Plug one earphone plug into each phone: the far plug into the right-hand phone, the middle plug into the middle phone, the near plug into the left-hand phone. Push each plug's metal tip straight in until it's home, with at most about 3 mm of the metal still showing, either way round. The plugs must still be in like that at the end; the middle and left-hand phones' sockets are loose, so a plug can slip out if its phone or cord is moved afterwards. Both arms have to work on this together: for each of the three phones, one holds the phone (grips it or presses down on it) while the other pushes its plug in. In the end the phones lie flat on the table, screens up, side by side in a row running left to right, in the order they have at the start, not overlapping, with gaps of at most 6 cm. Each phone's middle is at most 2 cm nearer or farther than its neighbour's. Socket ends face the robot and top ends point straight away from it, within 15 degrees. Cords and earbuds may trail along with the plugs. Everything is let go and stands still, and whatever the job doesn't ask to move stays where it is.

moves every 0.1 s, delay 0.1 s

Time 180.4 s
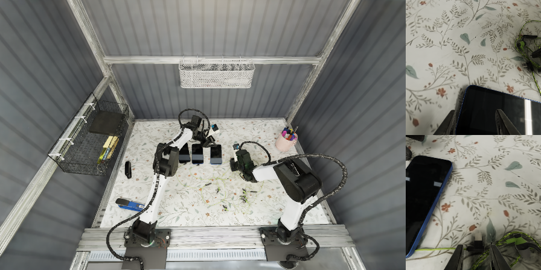C551 R545719383482565574597500524029 L519712408578562504518485403044

hold
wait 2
R500504499
R500506500
R500508500
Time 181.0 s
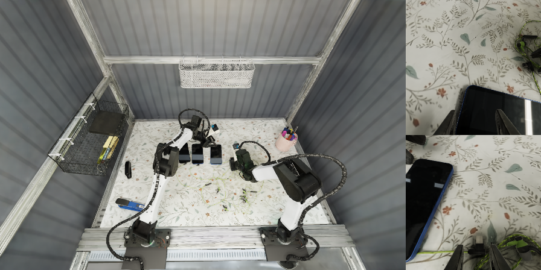C551 R544719383482565574597500523029 L519712408578562505518485403044

R499508500
R499504500
R500502499
hold
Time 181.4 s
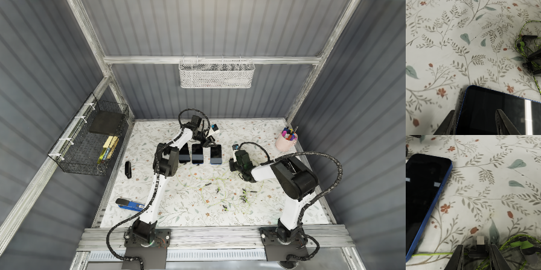C551 R544721383482565574597500523029 L519712408578562505518485403044

R501501498
R501502498
R501502498
R501502498
R501502498
R501502498
R501502498
R501502498
R501502498
R501502498
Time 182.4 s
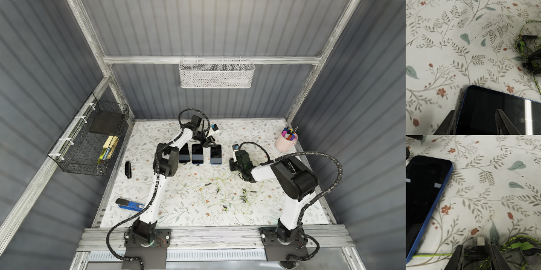C551 R544721383482565574597500523029 L519712408578562505518485403044

hold
hold
R500501499500500500470
R500501499500500500470
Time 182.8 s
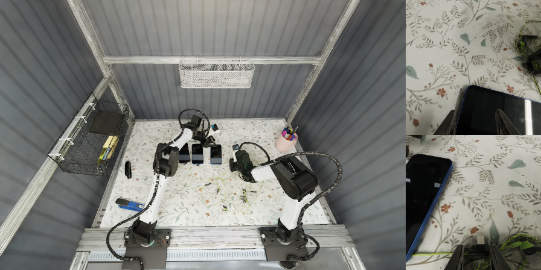C551 R544721383482565574597500523023 L519712408578562505518485403044

R500501499500500500483
R500500500500500500483
R500500500500500500483
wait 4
R499487492500501499490
R498474485500502499490
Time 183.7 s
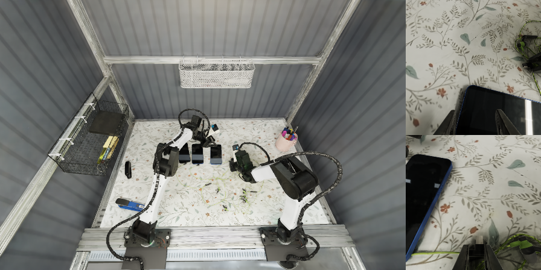C551 R544721383482564575597500523018 L519712408578562505518485403044

R498475471500505499490
R499478464501508500490
R502490468501509499490
R504498467500511498490
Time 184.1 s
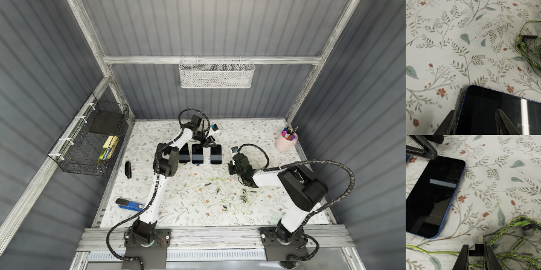C551 R541715374483564575598500522018 L519712408578562505518485403044

R504498466501513498490
R503494472502512499490
R491491482503513500490
R482492490503515500490
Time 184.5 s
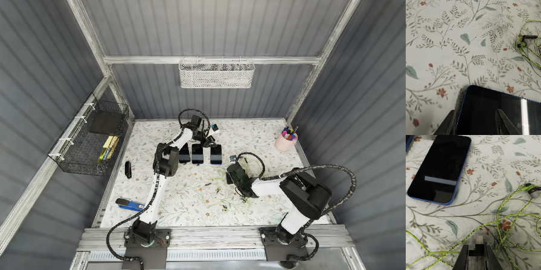C551 R538717362490565575599498516018 L519712408578562505518485403044

R481492496503513499490
R476493500503513499490
R481495502502513498490
R480496502502512498490
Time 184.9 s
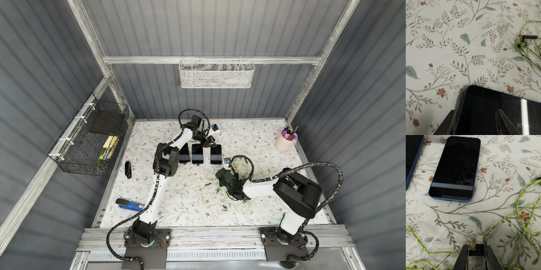C551 R529716359496564577600498507018 L519712408578562505518485403044

R488496501502510498490
R494499502501509497490
R496501503501507497490
R493501504501506497490
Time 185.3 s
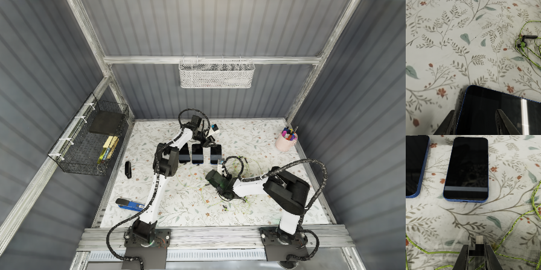C551 R522717359501564577600498501018 L519712408578562505518485403044

R493500504502505498490
R494498504502504498490
R495497504502504498490
R494497504502503498490
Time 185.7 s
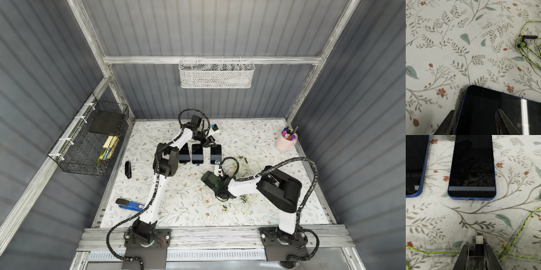C551 R519719359503564577600498498018 L519712408578562505518485403044

R493497504502503498490
R495497504502503497490
R498496504502503497490
R501495504502503497490
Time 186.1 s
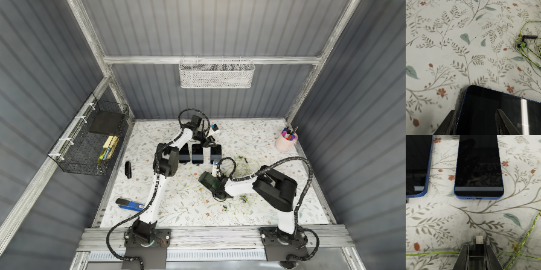C551 R517720360504564577600498497018 L519712408578562505518485403044

R502495504502502498490
R502495504501502498490
R502495504501502498490
R502495503
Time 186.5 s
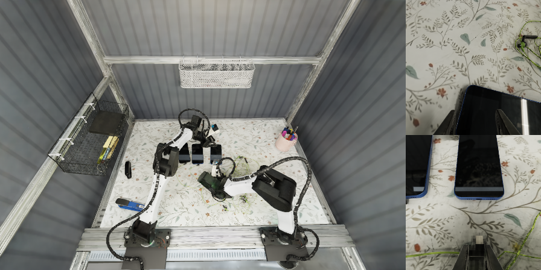C551 R517720360505563577600497496018 L519712408578562505518485403044

R502497502
R503499501
hold
hold
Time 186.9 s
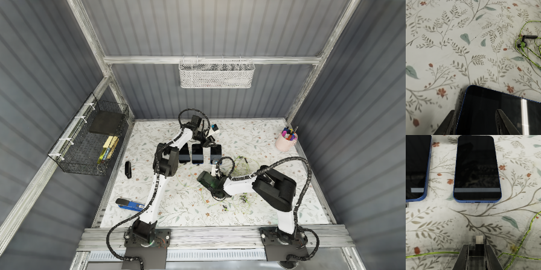C551 R517719360507563578600496495018 L519712408578562505518485403044

hold
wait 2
R499500503 L504505500500498503500
R499501506 L509509500499496505500
R499502508 L508513500499496505500
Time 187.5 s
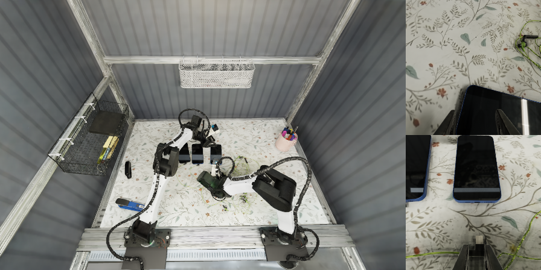C551 R517719360507563578600496495018 L519712408578563505518485403044

R500503509 L505517500499497503500
R500503510 L500520502499497502500
R498502509 L497523502499497502500
R497502508 L495523502498497502500
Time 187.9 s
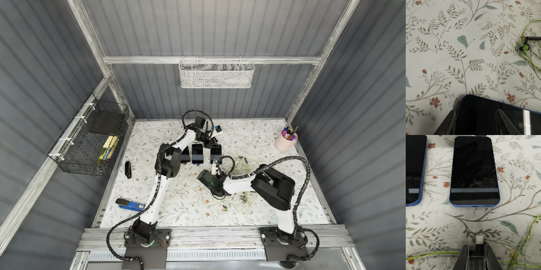C551 R518719362509563578600495493018 L523714407576564506519487403044

R496502507 L495523502498498502500
R496502507 L495523501498498501500
R496502507 L495526500497498502500
R496502506 L495527499497498502500
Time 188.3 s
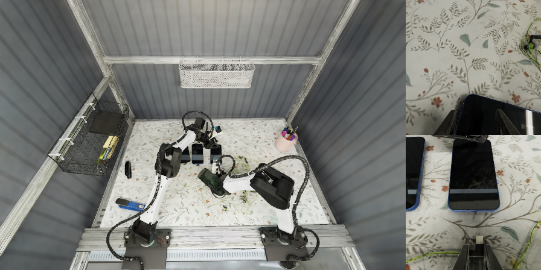C551 R518720364509562578600494493018 L523716408576564508520488403044

R496502504 L495524500497498502500
R495502503 L495524499496499502500
R495502502499498502490 L495523498496499502500
R495502502 L495522498496499502500
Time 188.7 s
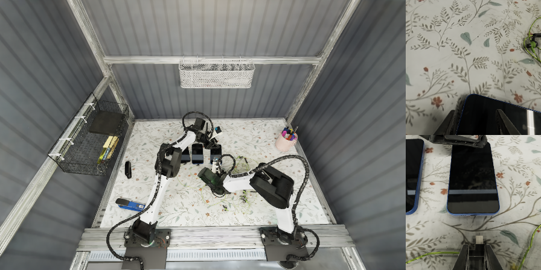C551 R518720365509562578600494493018 L523716408577564508520489403044

R495502501 L495523498496499502500
R496502501 L495523498496499502500
R497501501 L495521498496499502500
L495516499497499502500
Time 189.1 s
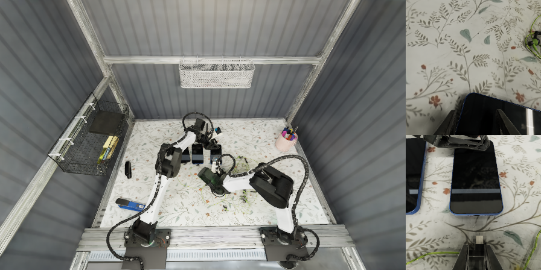C551 R518720366508562578600496494018 L523719408576564508520487403044

L496508500
L496508499
L496508499
L496507499
L497507499
L497507499
L497507499
L497507499
L497506499
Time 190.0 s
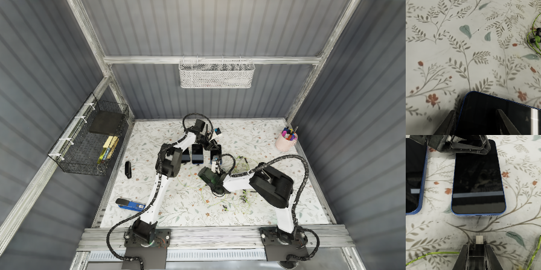C551 R517720366507563578600496495018 L523720408576564507520486403044

R501500502 L497506499
R501501505 L497506499
R501501507 L498506499
R500500508 L498506499
R500500506 L498506499
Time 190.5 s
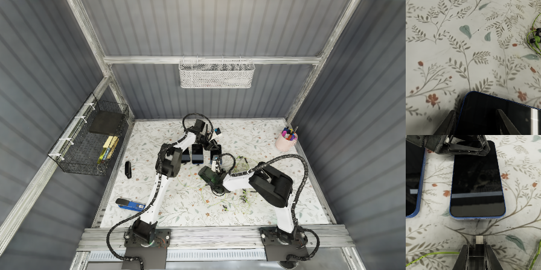C551 R518720367507563578600496494018 L523720408577564507520486403044

R499500505 L498506499
R499500503 L498506499
R499500502 L497506499
L498506499
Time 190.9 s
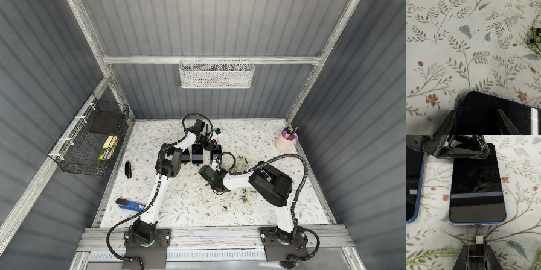C551 R518720369507562578600496494018 L523720408577564507520486403044

L498506499
L498506499
L498505499
L498506499
L498506499
L497506499
L498506499
R501500503 L498506499
R500500505 L498506499
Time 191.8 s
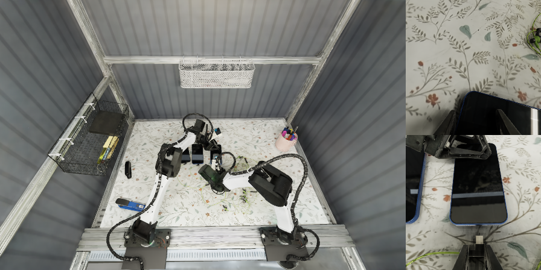C551 R517720369507563578600496494018 L523720408577564507520486403044

R500500506 L498506499
R500500506 L498505499
R500501505 L498505499
R500501505 L498506499
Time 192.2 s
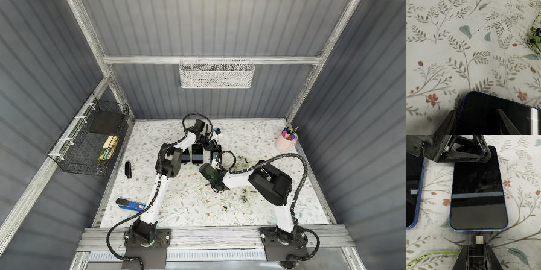C551 R518720371507563578600496494018 L523720408577564507520486403044

R500501504 L498506499
R500500503 L498506499
R500500502 L498505499
R500500502 L497506499
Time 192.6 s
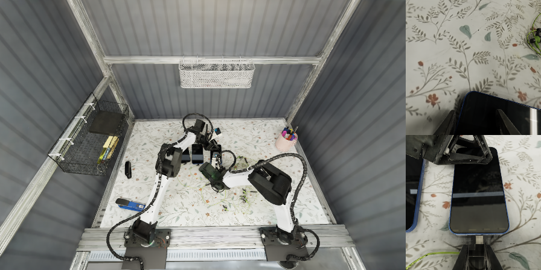C551 R518720372507563578600496495018 L523720408577564507520486403044

L497506499
L498506499
L498506499
L498505499
L497506499
L497505499
L497506497
L497506496
R502496507502502501490 L499509489495500502500
R503492514504504502490 L500512483492501503500
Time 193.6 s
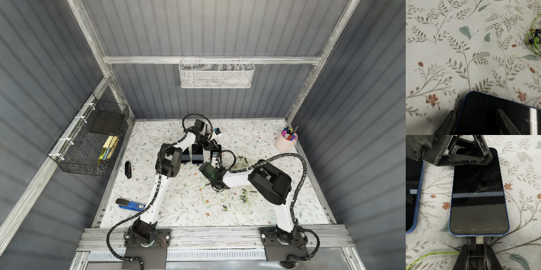C551 R517720372507563578600496495018 L523720408578562507520486403044

R504488520507505504490 L501515477490502505500
R506484527509507505490 L502518471487503505500
R505484526509507505490 L502518472487503505500
R506481531511508506490 L503520467485503505500
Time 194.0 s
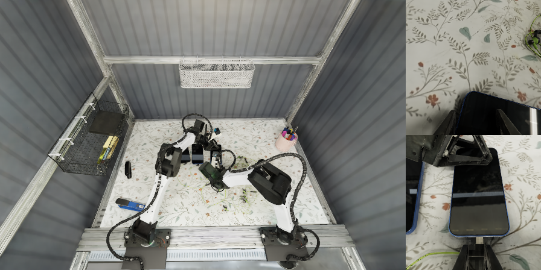C551 R517720372507563577600495495018 L523720408578562507520486403044

R508479533512509507490 L502523463483504506500
R509476535514510507490 L503525459481504506500
R509476535514510507490 L503525458481505506500
R509475537514511508490 L504526455479505506500
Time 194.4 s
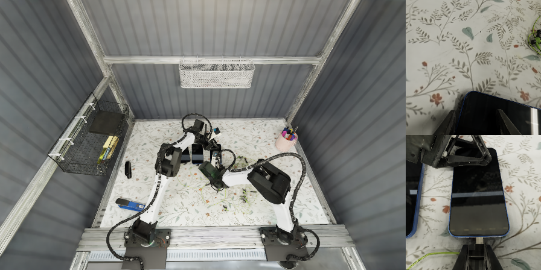C551 R517720373507563578600496494018 L522720409578562508520487403044

R510473539515511508490 L505527453478505506500
R510472540516512509490 L505529450476506506500
R511470540517512509490 L506530446475507506500
R512469535517513508490 L507531443473507506500
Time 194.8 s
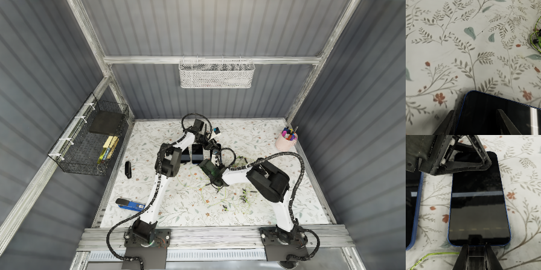C551 R517721376507562578600497494018 L522720409578562509520488403045

R513468535517513508490 L507531443473507506500
R512468535517513508490 L507531443473506506500
R512468535517513508490 L507531443473506506500
R513468535517513508490 L506531443473506506500
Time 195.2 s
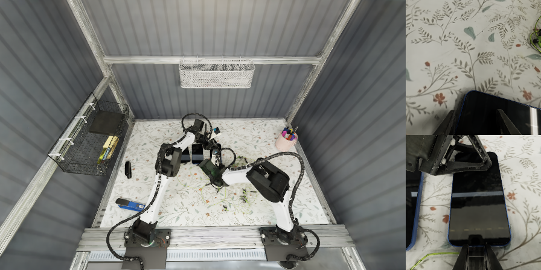C551 R517721376507562578600497494018 L522720409578562508520488403045

R513468535517513508490 L507531443473506506500
R513468535517513508490 L507531443473506506500
R512468535517513508490 L507531443473506506500
R513468535516513508490 L506531443473506506500
R513468535517513508490 L507531443473506506500
R510474529514511506490 L505526454478505505500
R508479525511509505490 L504522464482504504500
R509479525511509505490 L505522464483504504500
R507483521508507504490 L504518471486503503500
R506487518507506503490 L504515477488503503500
R505489516506505503490 L503513481490502503500
R505491514505504503490 L503511485492502502500
R505493512504504502490 L503510487493502502500
R504494511503503502490 L504509489494502502500
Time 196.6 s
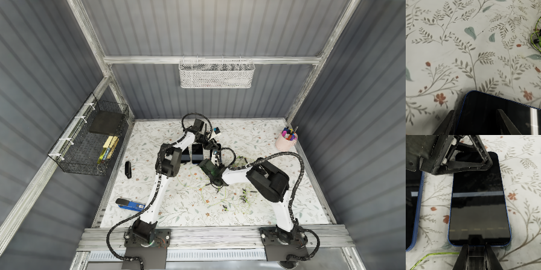C551 R517721376507562578600497494018 L522720410578563508520488403045

R504495510503503502490 L505508490495502501500
R504496509502503501490 L504507492496501501500
R503498507501502500490 L504505494498501501500
R503498507 L504505495
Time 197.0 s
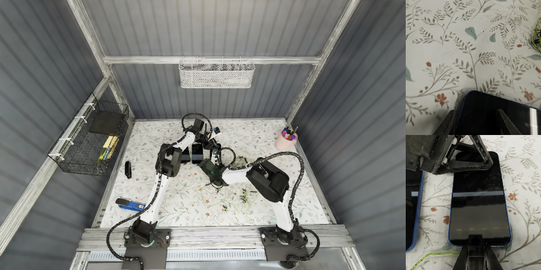C551 R517721377507562578600497494018 L522720410578563508520487403045

R503499506 L504504495
R503500505 L504504496498501501500
R503500505 L504504496
R503499505 L504504495
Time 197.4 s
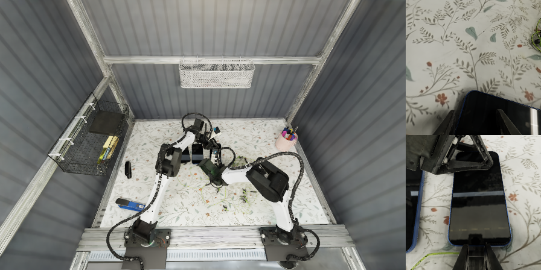C551 R517720377507563578600497494018 L522720410578563508520487403045

R503499505 L504504495
R503500505 L504504495
R503499505 L504504495
R503499505 L504504495
R503500505 L504504495
R503499505 L504504495
R503500505 L504493497499501499518
R503499505 L504483498499501498518
R503500505 L504474497499501496509
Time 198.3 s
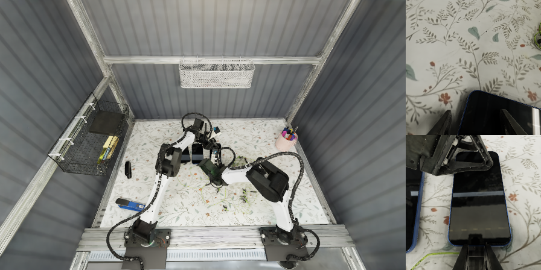C551 R517720377507563578600497494018 L521720411577563510522488403057

R503500504 L506463496499502495500
R504499503 L505454496501502493500
R504499503 L504444496502502492500
R504499501 L503434497504503490500
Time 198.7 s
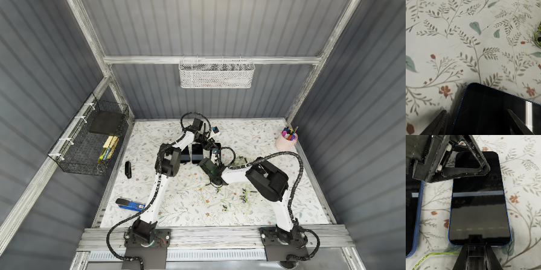C551 R517721378507562578600498493018 L520720410576564508523485404062

R502499498 L501425497505503489500
R500499497499499499514 L504426498506503489500
R500499497499499499512 L509428499508504489500
R500499497499499499510 L514432498509505489500
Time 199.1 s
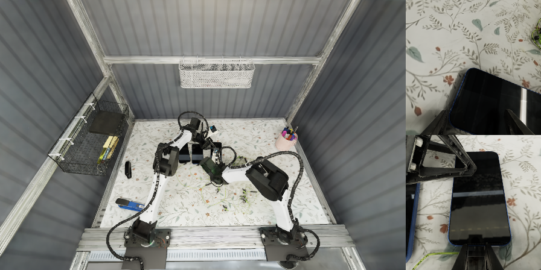C551 R518721379507562578600499492024 L516718410576564508525481405062

R500499497 L516437497508505489500
R500499497 L516438498508505489500
R500499497 L516437498509505489500
R500499498 L515440499509505490500
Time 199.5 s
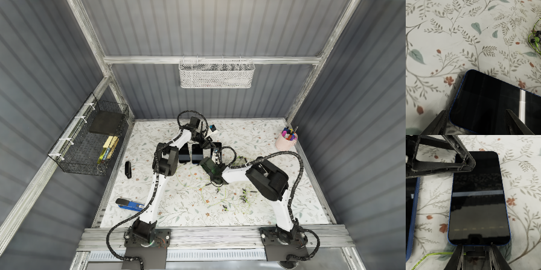C551 R518721379508562578600499492029 L516716410577563507525481405062

R501484498 L504447496508504492500
R501469499 L493462493506502494500
R500455499 L484479490503501497500
R497457502 L485493493
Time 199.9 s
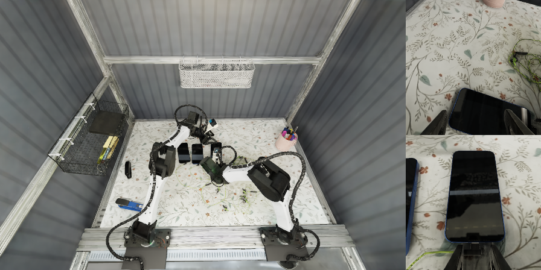C551 R519718378509563577600496492029 L517700408582556508521484403062

R497470502 L478497495
R499488500 L474497493
R501497499 L475494492503501500500
R500494494 L483491497505501500500
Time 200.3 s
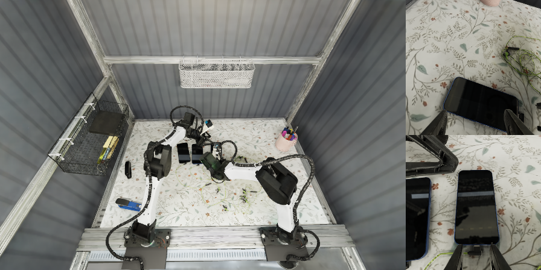C551 R518710379508563578600497492029 L511700405582557508522482404062

R498490490 L492493500505502500500
R498488488 L497499499503502500500
R498486486 L498503499
R499488486 L498503499
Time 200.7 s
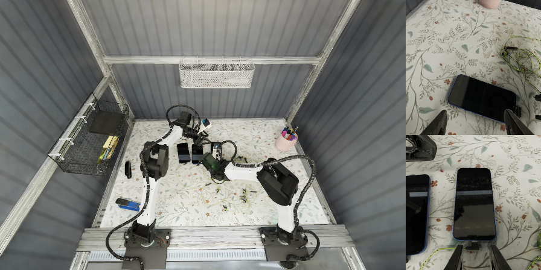C551 R518708376508563577600497492029 L508697404583555509521484404062

R501492487 L498503499
R501494488 L498503500
R501494487 L498502500
R501494488 L498501501
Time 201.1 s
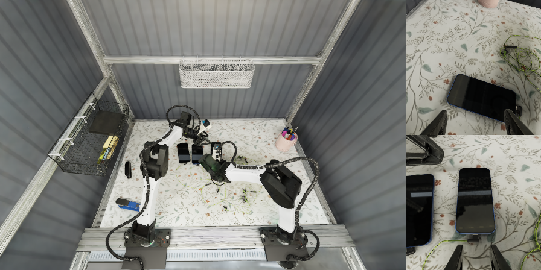C551 R518706374508563577600497492029 L508697404583556509520485403062

R501494491 L498501501
R501495494
R500497496
R500497496
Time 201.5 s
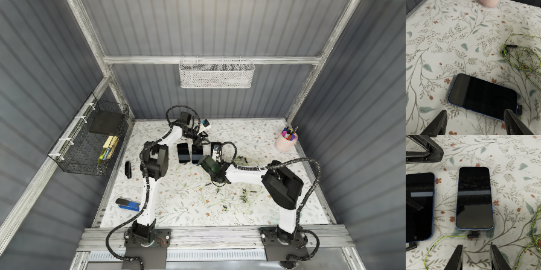C551 R518705372508563577600497492029 L508697404583556509520486403062

R500497496
R500497496
R499497497
R499497498
hold
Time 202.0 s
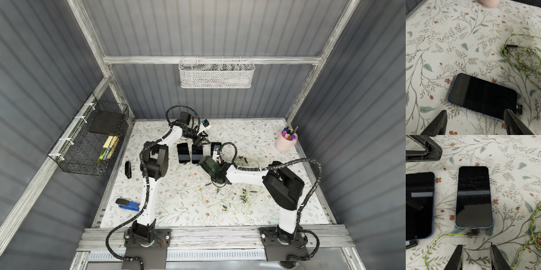C551 R518705371508563578600497492029 L508697404583556509520486403062

hold
hold
hold
hold
R499508501500500500470 L511509507499498502482
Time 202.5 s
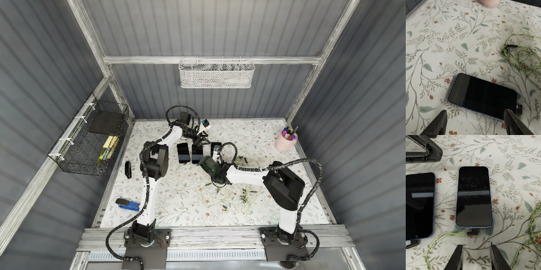C551 R518705371508562578600498492029 L508697404583556509520486403062

R499516502499500501470 L522517513499496503482
R499523503499500501490 L531525519499494505491
R498529503498499501500 L536539521497493507500
R498535504497499501500 L534550520495493507500
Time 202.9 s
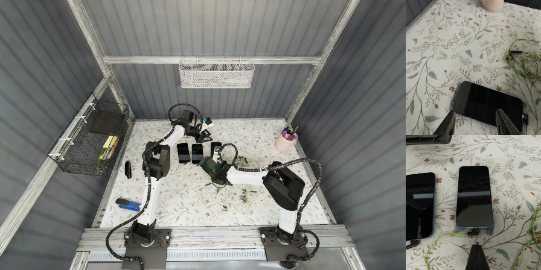C551 R518706371507562578600499492000 L513697408582556511522488403044

R499537504496499501500 L526551519495492507500
R498531503496499501500 L515541516496493506500
R497524504496499501500 L506533513498493504500
R498520505497499501500 L501528511500495503500
